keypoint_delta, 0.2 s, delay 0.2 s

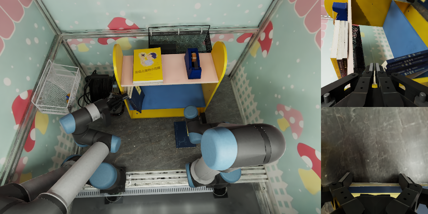R 247 1060 403, 27 96 1, 4 0 -100, 85. L -174 716 448, 71 27 65, -16 96 -23, 4. Camera 1075, 1 88 48, 100 -1 0

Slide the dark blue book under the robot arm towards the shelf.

R455501498500500505500499496 L500500500501496501499505499
